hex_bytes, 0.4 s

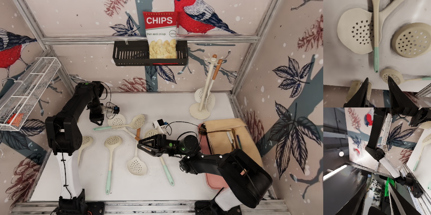R -82 595 303, -97 -24 -2, -24 96 16, 46. L -347 763 533, -8 100 -3, 20 -1 -98, 38. Camera 874, 0 77 64, 100 0 0

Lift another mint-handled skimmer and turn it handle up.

8008008008008008008377CF7F69458468248039BD
